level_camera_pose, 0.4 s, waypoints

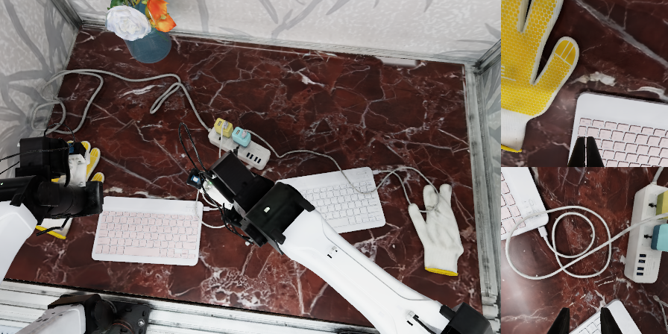R -19 654 141, -21 92 32, 40 -22 89, 26. L -346 703 138, -2 99 16, 99 1 11, 0. Camera 777, 0 96 30, 100 0 0
R495663285479592532540478589026 L414676285498599516599501511000

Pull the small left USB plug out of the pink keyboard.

R476673282489599504509497600026 L414676284498599516599501511000
